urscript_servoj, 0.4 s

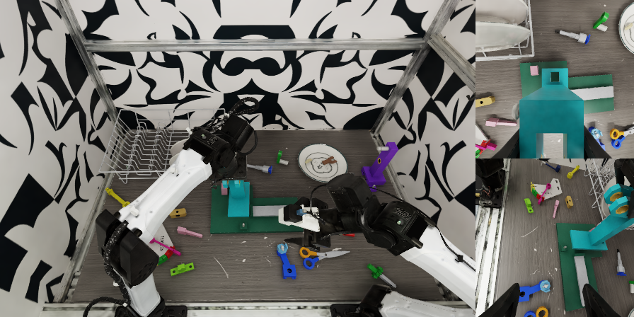R joints 44 58 64 -51 -21 -39, 162 -66 265, 23 70 -67, 97 -8 24, 64. L joints -36 100 106 -69 -8 -34, 338 78 249, 42 -14 -90, -5 -99 13, 46. Camera -125 73 887, 63 -2 -78, -1 -100 1
servoj([0.7659, 1.0198, 1.1171, -0.8985, -0.3666, -0.6824]) # right
rq_move(74) # right
servoj([-0.6231, 1.7444, 1.8485, -1.2040, -0.1480, -0.5858]) # left
rq_move(125) # left

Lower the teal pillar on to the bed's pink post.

servoj([-0.6216, 1.7491, 1.8477, -1.2037, -0.3175, -0.5839]) # left
rq_move(165) # left
